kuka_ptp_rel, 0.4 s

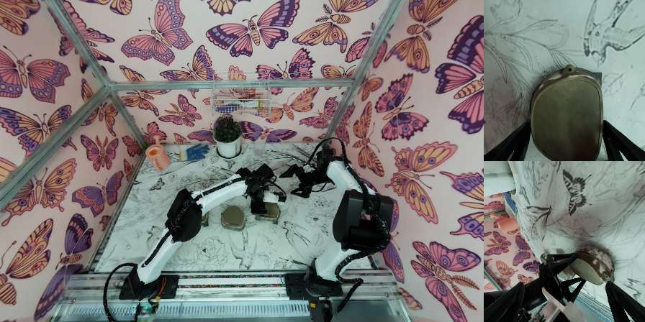R joints -11 103 78 -61 -46 24, 355 -250 140, 19 70 -69, -47 -55 -69, 95. L joints -52 140 124 -58 18 47, 290 -151 52, -10 -40 -91, -98 19 2, 83. Camera -49 -48 798, 64 0 -77, -1 -100 -1

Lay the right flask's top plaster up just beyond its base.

R: GRIP(95.4)
L: PTP_REL {A1 0.28, A2 -3.02, A3 -2.57, A4 1.50, A5 0.26, A6 1.22}
L: GRIP(60.2)
